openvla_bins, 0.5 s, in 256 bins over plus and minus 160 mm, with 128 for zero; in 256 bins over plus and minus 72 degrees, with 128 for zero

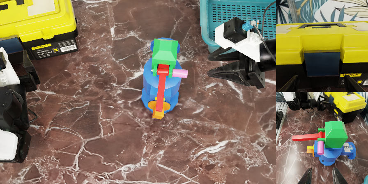R 152 -53 670, -83 13 54, 12 -91 40, 35. L -322 -84 847, -25 -85 46, 97 -22 12, 75. Camera 857, -1 -41 -91

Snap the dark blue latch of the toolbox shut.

128 128 128 128 128 128 99 131 138 117 128 128 128 208
